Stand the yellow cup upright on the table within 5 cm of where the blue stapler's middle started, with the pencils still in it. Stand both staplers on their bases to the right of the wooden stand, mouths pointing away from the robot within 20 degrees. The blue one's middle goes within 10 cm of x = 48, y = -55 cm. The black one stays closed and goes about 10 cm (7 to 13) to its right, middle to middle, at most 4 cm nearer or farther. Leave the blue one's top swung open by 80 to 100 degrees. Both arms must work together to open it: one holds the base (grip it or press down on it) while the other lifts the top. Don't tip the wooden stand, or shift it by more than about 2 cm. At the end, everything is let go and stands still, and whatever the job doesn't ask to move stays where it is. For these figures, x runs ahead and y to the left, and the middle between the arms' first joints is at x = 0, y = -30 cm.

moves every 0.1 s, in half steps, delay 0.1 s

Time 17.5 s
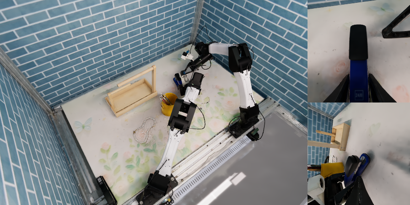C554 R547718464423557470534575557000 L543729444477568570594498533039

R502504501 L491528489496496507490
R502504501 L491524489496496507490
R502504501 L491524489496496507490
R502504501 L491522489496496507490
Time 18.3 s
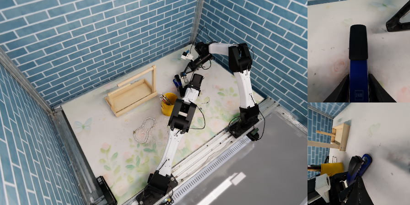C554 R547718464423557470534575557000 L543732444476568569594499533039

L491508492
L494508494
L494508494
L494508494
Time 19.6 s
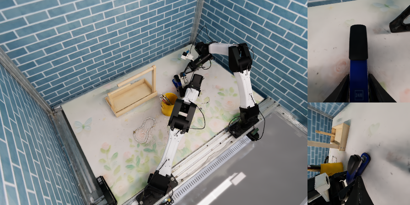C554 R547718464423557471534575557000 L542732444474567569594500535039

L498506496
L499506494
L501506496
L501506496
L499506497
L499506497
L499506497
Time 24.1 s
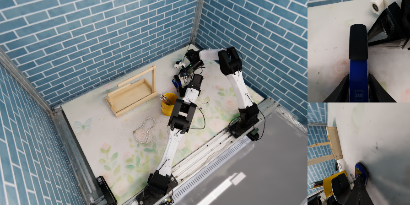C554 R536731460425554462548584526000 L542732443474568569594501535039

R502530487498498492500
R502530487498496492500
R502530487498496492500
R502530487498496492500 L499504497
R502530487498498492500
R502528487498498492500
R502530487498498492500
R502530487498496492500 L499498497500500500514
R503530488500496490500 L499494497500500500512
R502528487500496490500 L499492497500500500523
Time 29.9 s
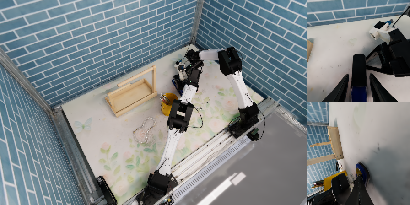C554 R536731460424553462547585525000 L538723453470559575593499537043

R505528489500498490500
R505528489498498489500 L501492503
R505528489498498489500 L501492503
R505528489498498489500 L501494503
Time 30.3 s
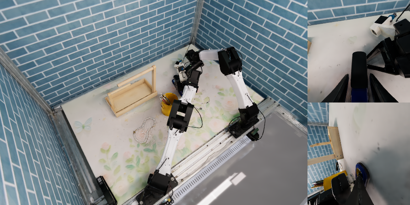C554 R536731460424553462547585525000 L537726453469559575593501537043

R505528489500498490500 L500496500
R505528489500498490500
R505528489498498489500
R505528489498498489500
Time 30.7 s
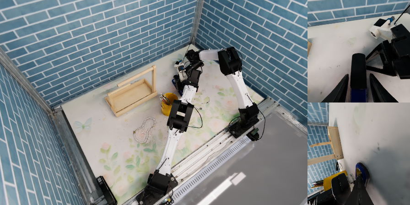C554 R536731460424553462547585525000 L538724453469558575593501537043

R505528489500498490500 L499504497
R505528489498498489500
R505528489498498489500 L499502497497500501495
R505528489500498490500 L499502497497500501495
R505528489500498490500 L499502497497500501495
R505528489498498489500 L499502497497500501495
R505528489498498489500 L500502500500500500495
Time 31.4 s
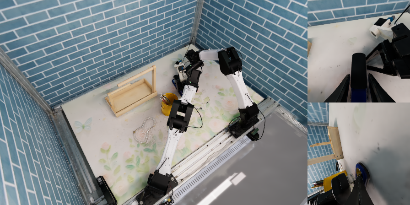C554 R536731460424553462547585525000 L537725453469558575593501537038

R505528489498498489500 L500500500500500500495
R505528489500498490500 L502498501500500500495
R505528489498498489500 L502498501500500500495
R505528489498498489500 L502498501500500500495
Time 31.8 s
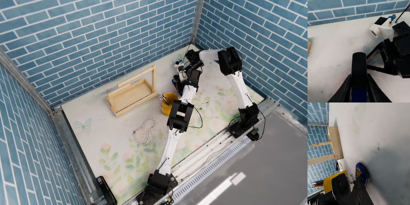C554 R536731460424553462547585525000 L537725453469559575593501537030

R507528490498498489500 L502500501500500500495
R507528490498498489500 L502500501501500498495
R507528490498498489500 L502500501501500498495
R507528490498498489500 L500486510509500501508
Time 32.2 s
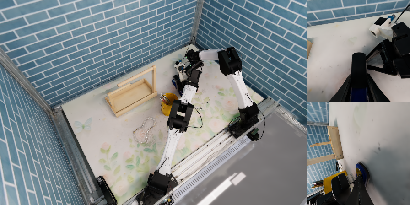C554 R536731460424553462547585525000 L537725453469559575593502537029

R507528490500498490500 L500472517518498502500
R507528490500498490500 L503462521524498504500
R507528490500498490500 L503452524530496506500
R507528490498498489500 L506436526537498506500
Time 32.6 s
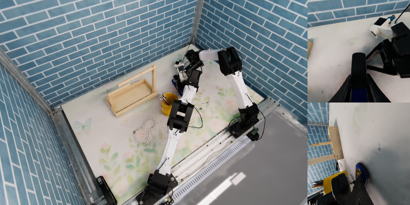C554 R536731460424553462547585526000 L537725453468558575593502537029

R508528488498498489500 L510422528541498504500
R509528487498498489500 L511406527547500503500
R509528487496498488500 L513388523549500502500
R510528485496498488500 L518378517552502501500
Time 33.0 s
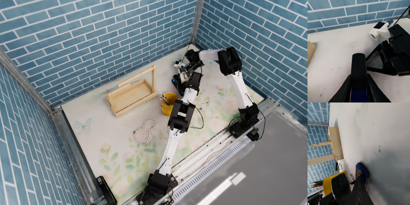C554 R535731460424553463546585527000 L537725454463548579592505539029

R510528485496498488500 L520366509555502501500
R510528485496498488500 L516358501557500502500
R510528485496498488500 L516354494555500501500
R509528487496498488500 L519352486554498503500
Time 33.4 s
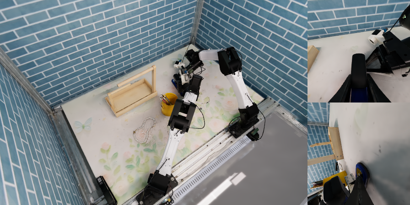C554 R535731460424553462546585527000 L537722453462536585592504539029

R511528488496498488500 L521352480554498503500
R512528489496500488500 L522360474549498502500
R512528489496500488500 L524372468544500503500
R513528492496500488500 L525380464539500502500
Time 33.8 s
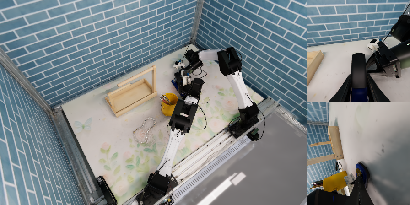C554 R535731460425553462546585527000 L538717450460522589592503540029

R514528493498500489500 L526388462538502501500
R515528496498500489500 L527392460538502501500
R514528497498500489500 L528396459536502500500
R516528498500500490500 L527402456535502502500
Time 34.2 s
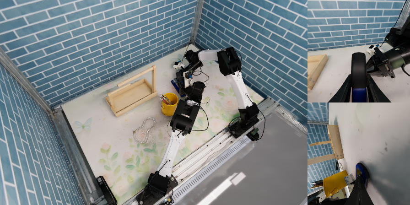C554 R534731459425553461546585526000 L539712446460511591591502540029

R514528500500502490500 L527408453532502502500
R514528500501502488500 L528426451528502502500
R516528501501502488500 L528444451521502502500
R516528501501502488500 L528450451518502502500
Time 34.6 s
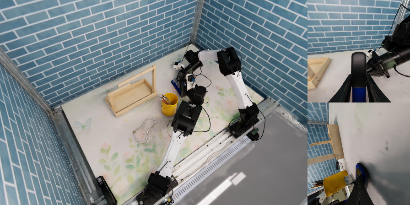C554 R534731458425553460546585525000 L541709441460501591591501540029

R515528503501502488500 L526454450516500501500
R515528503501502488500 L526458447514500500500
R515528503501502488500 L526464447513500502500
R515528503502502489500 L525474449509502501500
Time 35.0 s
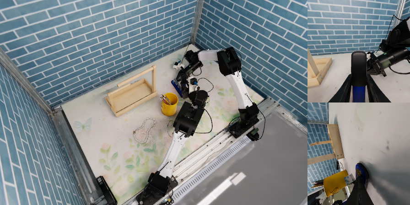C554 R534731458425553460546585525000 L543707436460495591591499540029

R517528504502502489500 L521482454506502502500
R517528504502502489500 L517486461
R517528504502502489500 L517492468
R517528504502502489500 L517498471498502503500
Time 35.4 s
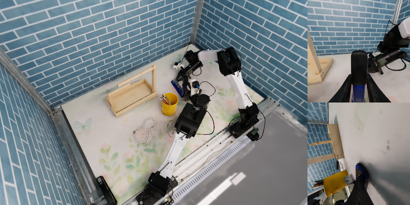C554 R534731458425552460546585525000 L545706432460492591592498540029

R517528504502502489500 L518504473495502504500
R517528504502502489500 L518508473494504506500
R517528504502502489500 L521514473491504506500
R517528504502502489500 L522518474491504506500
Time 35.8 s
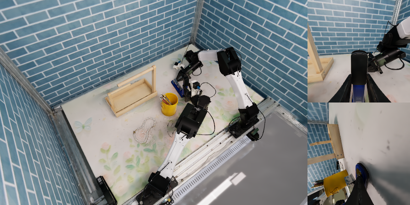C554 R534731458425552460546585525000 L546706431460491591592498540029

R517528504502502489500 L520516477488504507500
R517528504502502489500 L519516479488504507500
R517528504502502489500 L519516479488504507500
R517528504502502489500 L518516481490504508500
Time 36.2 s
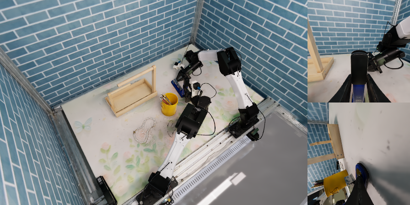C554 R534731458425552460546585525000 L546706430460491591592498540029

R517528504502502489500 L518516481490504508500
R517528504502502489500 L516516484491504506500
R517528504502502489500 L513514492492504504500
R517528504502502489500 L508512498494504506500
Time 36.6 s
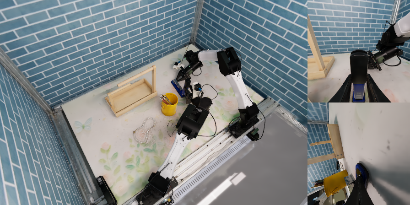C554 R534731458425552460546585525000 L547706427460492592592499540029

R517528504502502489500 L506510502495504504500
R517528504502502489500 L505508503496504502500
R515528506502502489500 L505508503
R517528504502502489500 L505508503
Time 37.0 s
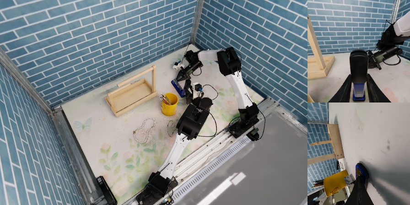C554 R534731458425552460546585525000 L547707427460493592592500540029

R517528504502502489500 L503508502
R517528504502502489500 L505508503
R517528504502502489500 L503508502
R517528504502502489500 L503508502
R517528504502502489500 L503506502
R517528504502502489500 L503506502
R517528504502502489500 L503506502
R517528504502502489500 L503506502499502502529
R515528506502502489500 L503506502499502502529
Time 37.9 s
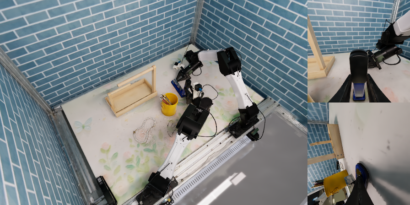C554 R534731458425552460546585525000 L547707427461493592592500540029

R517528504502502489500 L499492502505498496517
R517528504502502489500 L486470503514494490500
R517528504502502489500 L482464502517490490500
R517528504502502489500 L482464502517492490500
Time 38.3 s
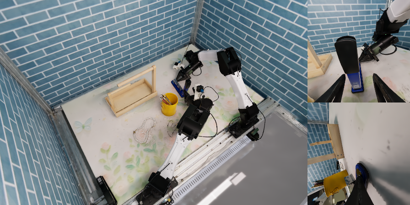C554 R534731458425552460546585525000 L550713427466499594594509534057

R509514504502502489500 L487466501517492490500
R505498503502502489500 L490472500513494492500
R505498503502502489500 L500474483509494494500
R505500503502502489500 L509480462504496498500
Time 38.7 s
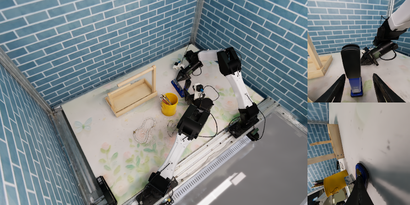C554 R534731458425552460546585525000 L550709427464495593593503536057

R520486509506500492500 L511478445493498496500
R537472517511496495500 L514470432485502494500
R550456519522490503500 L505450443475502488500
R559438520533484512500 L490440462467502480500
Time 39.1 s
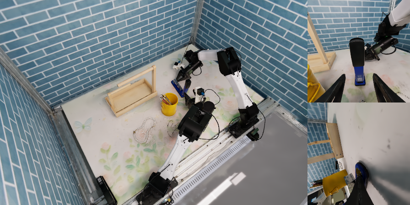C554 R535731458427555459547584528000 L551709420463500593593505537057

R559426520540482520500 L475458473456502480500
R559412520546480524500 L469490472446504483500
R547398520550478529500 L464514468437504486495
R531378518554476539500 L466518465434506487495
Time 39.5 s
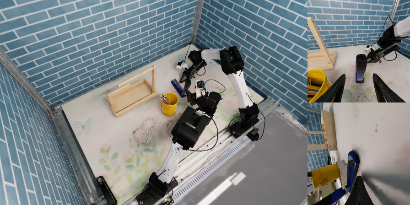C554 R544732458431559460543579543000 L549698416465517592593499536056

R522368517557476544514 L468506459435506485495
R520368516557476544505 L466494450437506482495
R522374517557476544512 L460494449437504482495
R521376519557476544507 L454500447437504482495
